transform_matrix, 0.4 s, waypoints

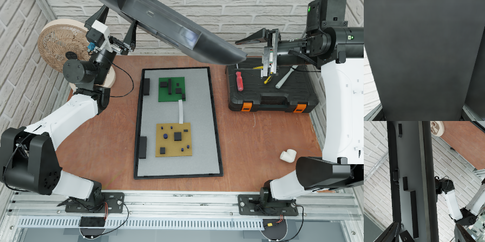R 285 -153 429, 28 89 -35, -75 -3 -66, 59. L 387 154 476, 61 -48 63, -32 -88 -36, 73. Camera -136 -18 824, 50 2 -86, 2 -100 -1
right matrix: 0.603 -0.747 0.279 0.285 -0.449 -0.030 0.893 -0.153 -0.659 -0.664 -0.354 0.429; gripper: 0.059
left matrix: -0.722 -0.318 0.614 0.387 -0.020 -0.878 -0.478 0.154 0.691 -0.357 0.628 0.476; gripper: 0.073

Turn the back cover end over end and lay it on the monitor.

right gripper: 0.060
left matrix: -0.705 -0.315 0.635 0.394 -0.031 -0.881 -0.472 0.154 0.709 -0.353 0.611 0.468; gripper: 0.032
